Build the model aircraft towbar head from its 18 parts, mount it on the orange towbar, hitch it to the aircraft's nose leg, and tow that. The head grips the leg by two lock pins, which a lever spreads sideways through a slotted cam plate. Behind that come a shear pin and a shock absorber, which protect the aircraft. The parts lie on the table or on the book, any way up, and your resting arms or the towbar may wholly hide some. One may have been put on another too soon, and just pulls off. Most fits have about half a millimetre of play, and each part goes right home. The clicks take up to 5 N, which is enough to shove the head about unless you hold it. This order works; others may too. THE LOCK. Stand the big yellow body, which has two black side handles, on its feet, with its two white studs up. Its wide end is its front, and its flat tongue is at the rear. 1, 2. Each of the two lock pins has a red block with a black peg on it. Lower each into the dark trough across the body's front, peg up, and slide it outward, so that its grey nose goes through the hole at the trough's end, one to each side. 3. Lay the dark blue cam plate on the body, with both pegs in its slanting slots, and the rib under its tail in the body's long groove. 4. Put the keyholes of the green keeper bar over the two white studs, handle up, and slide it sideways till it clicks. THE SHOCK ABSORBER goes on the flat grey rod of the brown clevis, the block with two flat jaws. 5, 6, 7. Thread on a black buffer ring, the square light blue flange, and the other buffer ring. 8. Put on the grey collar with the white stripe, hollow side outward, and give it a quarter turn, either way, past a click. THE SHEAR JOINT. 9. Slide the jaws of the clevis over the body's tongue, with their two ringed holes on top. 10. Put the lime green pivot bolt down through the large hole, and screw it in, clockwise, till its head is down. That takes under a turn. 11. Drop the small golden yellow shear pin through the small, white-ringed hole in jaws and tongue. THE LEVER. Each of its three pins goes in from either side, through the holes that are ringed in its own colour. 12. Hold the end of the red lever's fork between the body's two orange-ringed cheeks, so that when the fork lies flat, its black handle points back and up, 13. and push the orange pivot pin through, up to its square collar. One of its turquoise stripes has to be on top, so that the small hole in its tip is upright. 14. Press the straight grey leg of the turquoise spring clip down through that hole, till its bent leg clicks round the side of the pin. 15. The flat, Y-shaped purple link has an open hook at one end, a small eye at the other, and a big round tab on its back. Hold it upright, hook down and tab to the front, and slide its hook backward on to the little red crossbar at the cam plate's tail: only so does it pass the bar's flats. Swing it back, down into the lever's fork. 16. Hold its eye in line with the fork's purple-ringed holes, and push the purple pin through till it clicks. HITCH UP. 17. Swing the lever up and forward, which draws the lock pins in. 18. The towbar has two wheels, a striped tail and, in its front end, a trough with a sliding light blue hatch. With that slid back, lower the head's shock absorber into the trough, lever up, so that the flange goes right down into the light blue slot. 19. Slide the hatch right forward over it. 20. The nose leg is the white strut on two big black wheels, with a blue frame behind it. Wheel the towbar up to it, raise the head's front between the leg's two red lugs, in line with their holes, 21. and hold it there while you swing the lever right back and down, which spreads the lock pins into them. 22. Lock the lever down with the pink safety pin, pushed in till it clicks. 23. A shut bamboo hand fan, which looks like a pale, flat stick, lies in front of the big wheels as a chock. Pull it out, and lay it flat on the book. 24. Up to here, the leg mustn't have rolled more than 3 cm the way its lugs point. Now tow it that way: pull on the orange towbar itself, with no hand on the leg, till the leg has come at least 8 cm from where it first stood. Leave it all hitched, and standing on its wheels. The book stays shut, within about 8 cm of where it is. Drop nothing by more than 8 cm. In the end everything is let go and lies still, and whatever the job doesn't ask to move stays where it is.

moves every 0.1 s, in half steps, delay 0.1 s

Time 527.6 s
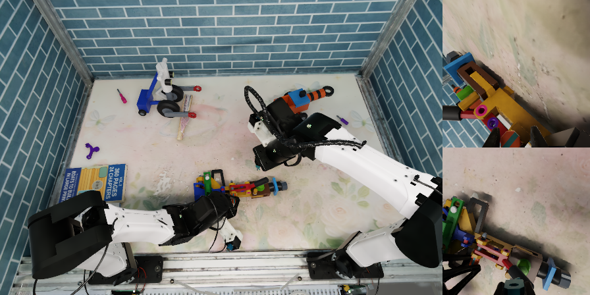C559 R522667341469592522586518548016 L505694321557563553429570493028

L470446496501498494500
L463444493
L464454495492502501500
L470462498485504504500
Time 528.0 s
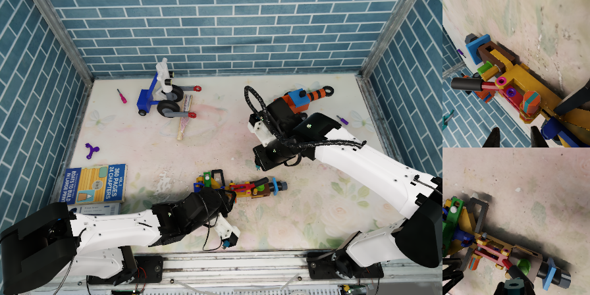C559 R522667341469592522586518548016 L500683322558559555432573493028

L488484516472508498500
L502504529463512493500
L506522531457516488500
L511524522458520484500
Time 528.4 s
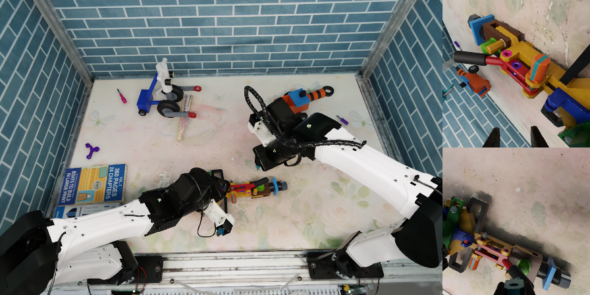C559 R522667341469592522586518548016 L497683330559566547434573480028

R492506501503506496490 L514512516461522476500
R484512500505512493490 L514502518466522471500
R473522502512522488490 L509496525466520467500
R463528505516530484490 L502492531467520463500
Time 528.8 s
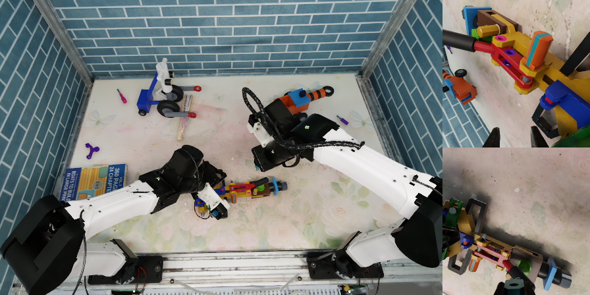C559 R519668340473593525588513545016 L495685338567567533442575468028

R460528509525540483490 L495482538468520455500
R462522515530546486490 L488478539469520449500
R464512515536548491490 L479478537473520446500
R466506515539548495490 L473478535476520444500
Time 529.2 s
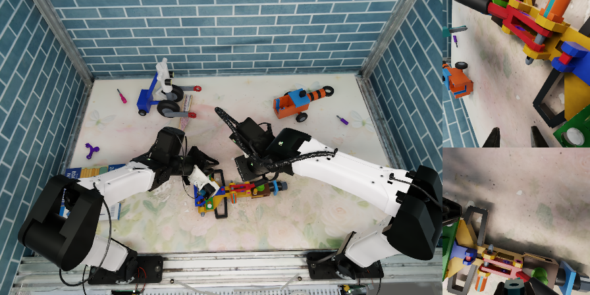C559 R512673338484592537594503535016 L490685347578558525455578457028

R479500519531538498490 L488478514486520458500
R478496515534536503490 L495488503491520462500
R474494511538536505490 L499500496495518467500
R479494509532530504490 L499506494493514475500
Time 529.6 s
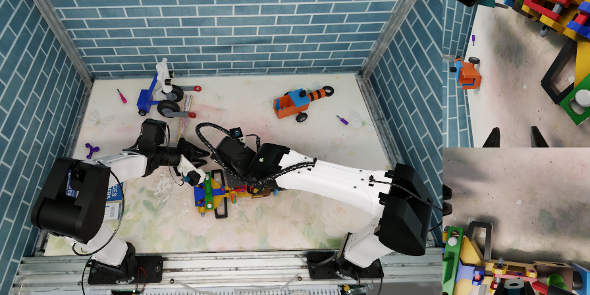C559 R507673338491585551598498520016 L486685352587545519467582453028

R484510502525522506490 L499502494497510481500
R497518506520520505490 L508492485500510488500
R499522504518518503490 L510492483499510490500
R497514506514514502490 L508498483497508492500
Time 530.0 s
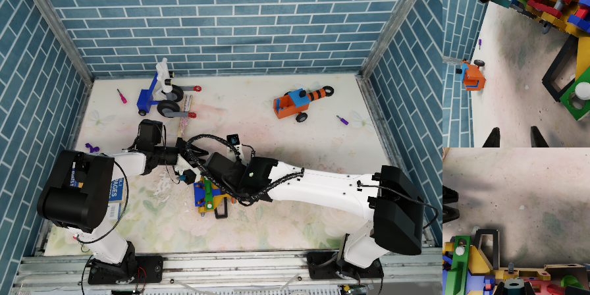C559 R505677336494581559599499512016 L485685353590541517471584454028

R495514505512508502490 L506500483495508493500
R501514506510506501490 L506502485495506495500
R503516506508506499490 L504506486494504497500
R501516504508504499490 L501508490
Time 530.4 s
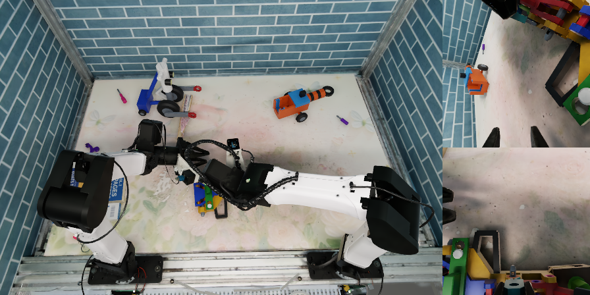C559 R504679336494580560599500511016 L485684352591538515472585455028

R499516504508504499490 L501508492
R502516502506504497490 L501506496
R501510504506504497490
R501504506506504499490
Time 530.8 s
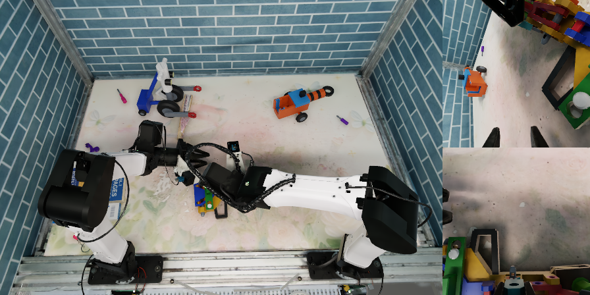C559 R504681336494579560599500511016 L485685351591538514472584454028

R503502506506504499490
R505502505506504497490
R505502505506504497490
R504502503505502497490
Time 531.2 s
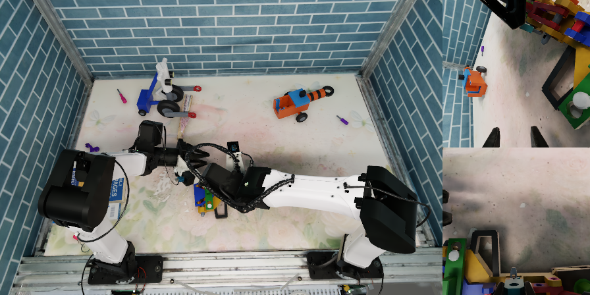C559 R504681336494578562600500509016 L485685351591538514472584454028

R504502503
hold
hold
hold
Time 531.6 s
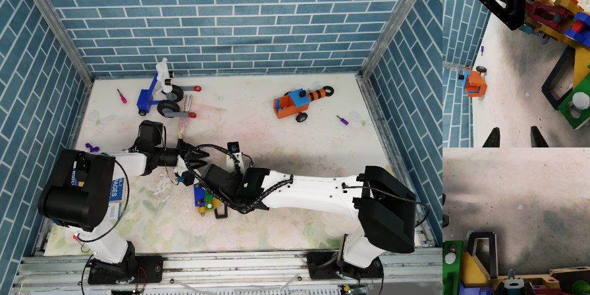C559 R505681336495578563600499509016 L485685351591538514472584453028

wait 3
R498502500
R498504500
R498504500
R500504498
R500504498
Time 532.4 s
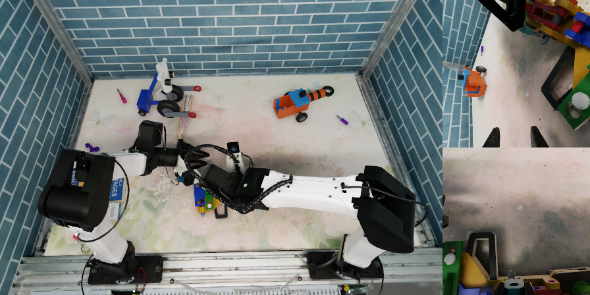C559 R504682336495578563600499509016 L485685351591538514472584453028

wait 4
R498502498
R496502497
R496502497
R496502497
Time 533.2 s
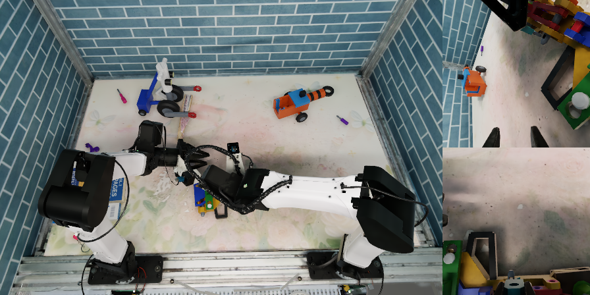C559 R504682336495578563600498509016 L485685351591538514472584453028

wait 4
R498500500
R498502500
hold
R500502500
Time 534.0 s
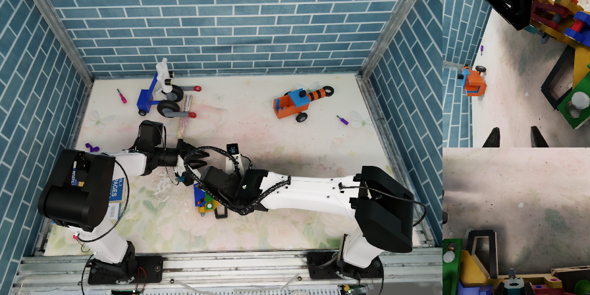C559 R504683336495578563600499509016 L485685351591538514472584453028

R500502500
R500504500
R500504500
R502504500
R502504500
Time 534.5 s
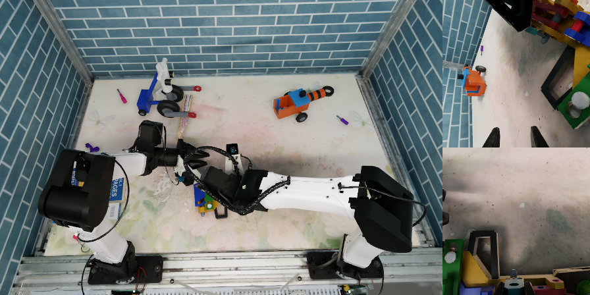C559 R504683336495578563600499509016 L485685351591538514472584453028

R502504500
R502504500
R502504498
R502502498
R504502499
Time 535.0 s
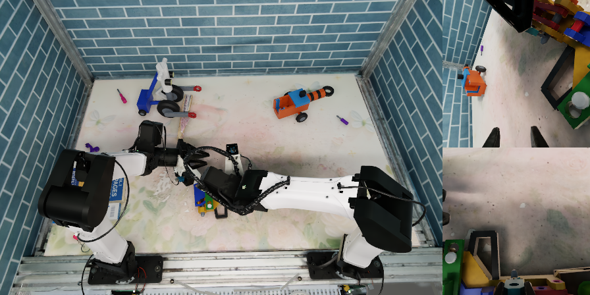C559 R504683336495578563600499509016 L485685351591538514472584453028

R504502499
R504502499
R504502499
R504502499
R504502499
R504502499
R504502499
R504502499
R504502499
R504502499
R504502499
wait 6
R502498498
R502496500500500500490
R502492500
R500490500502500502490
R500490500
R500490500
R500490500
R500490500
R500490500
R500490502
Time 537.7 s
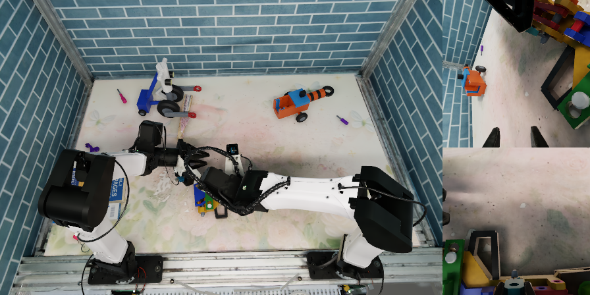C559 R504683336494577563600500509016 L485685351591538514472584453028

R498492502
R498494502
R491492505501500506490
R489492505501500506490
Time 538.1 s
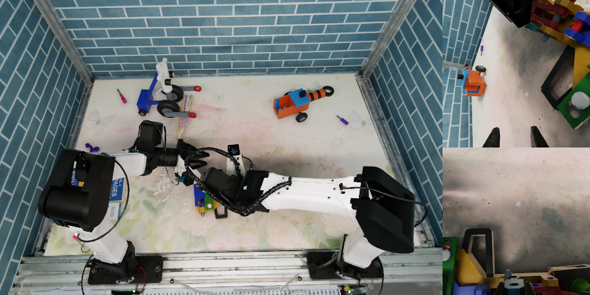C559 R505683335496578563600497509016 L485685351591538514472584453028

R489492505501500506490
R489492505501500506490
R489492505501500506490
R490492503501500506490
R490494503501500506490
R490494503
R492496503
R494498501
